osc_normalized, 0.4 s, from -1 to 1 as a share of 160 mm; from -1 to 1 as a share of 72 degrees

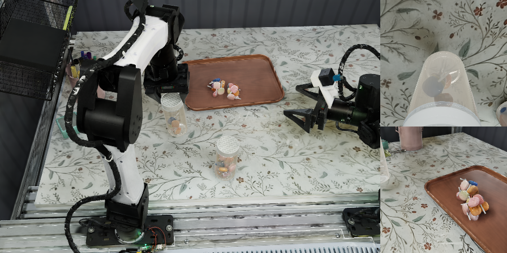R 280 -114 137, 50 85 -16, 87 -50 3, 90. L 279 202 159, 6 -11 -99, -8 -99 10, 55. Camera -399 182 861, 64 -3 -77, -4 -100 0

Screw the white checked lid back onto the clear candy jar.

[0.005, -0.003, 0.001, 0.001, -0.003, -0.004, -0.94, -0.096, 0.121, -0.107, 0.036, 0.007, 0.120, 0.71]
